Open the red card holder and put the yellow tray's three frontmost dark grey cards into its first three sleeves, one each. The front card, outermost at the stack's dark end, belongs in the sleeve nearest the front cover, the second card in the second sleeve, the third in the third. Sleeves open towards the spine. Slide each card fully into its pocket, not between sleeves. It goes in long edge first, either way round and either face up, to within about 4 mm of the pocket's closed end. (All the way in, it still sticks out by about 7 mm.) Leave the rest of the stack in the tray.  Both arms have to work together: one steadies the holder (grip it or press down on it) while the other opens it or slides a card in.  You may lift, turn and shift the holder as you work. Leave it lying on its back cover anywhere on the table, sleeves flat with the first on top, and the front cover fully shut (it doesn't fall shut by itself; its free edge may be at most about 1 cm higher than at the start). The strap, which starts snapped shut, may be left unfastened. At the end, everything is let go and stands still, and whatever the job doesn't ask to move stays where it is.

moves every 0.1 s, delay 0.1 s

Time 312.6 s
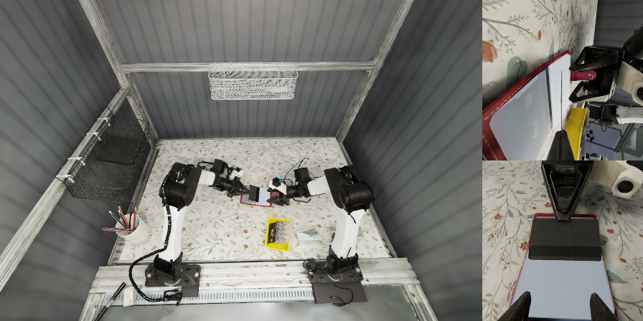C550 R525713375412547509511500599052 L504710377592535485535406494000

R505512499498502495500 L499504500
R505512498497502495500 L499504501
R505512498497502495500 L500504501
R505512498497502495500 L500504501
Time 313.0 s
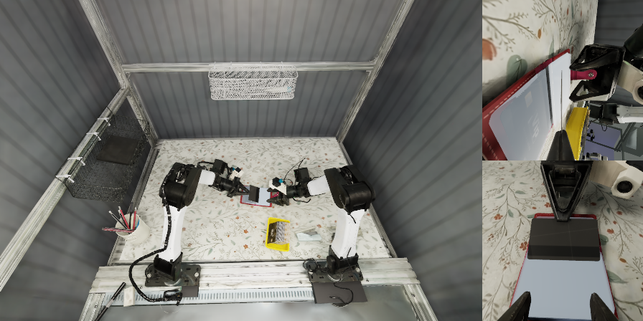C550 R525713375412547509511500599052 L504710377592536485535407494000

R505512499498502495500 L500504501
R505512499498502495500 L500504501
R505512499498502495500 L500504501
R505512498498502495500 L500504501
R505512498497502495500 L499504500
R505512498497502495500 L499502500
R505512498497502495500
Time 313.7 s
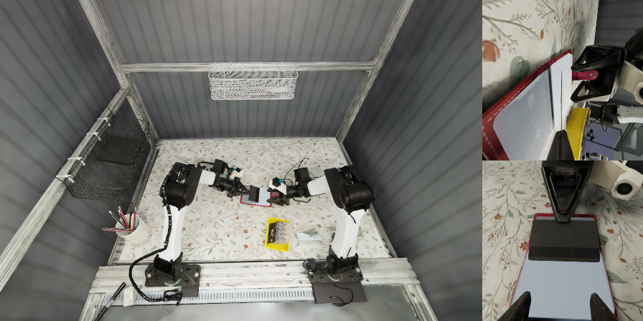C550 R525713375412547509511500599052 L504710377592536485535407494000

R505512499498502495500
R505512499498502495500
R505512499498502495500 L499502501
R505512498498502495500 L498502501
R505512498498502495500 L498502501
R505512498497502495500 L499502500
R505512498497502495500 L499502500
R505512498497502495500 L499502500
R505512498498502495500 L499502500
R505512499498502495500 L499502500
R505512499498502495500
R505512498497502495500 L499502500
R505512498497502495500
R505512498497502495500
R505512499498502495500
R505512499498502495500
R505512499498502495500
R505512498498502495500
R505512498498502495500
R505512498497502495500
R505512498497502495500 L500501499
R505512498497502495500 L500500499
R505512498498502495500
R505512499498502495500
R505512499498502495500
R505512498497502495500
R505512498497502495500
R505512498497502495500
R505512499498502495500
R505512499498502495500
R505512499498502495500
R505512499498502495500
R505512498498502495500 L499499500
R505512498497502495500
R505512498497502495500 L499498500
R505512498497502495500
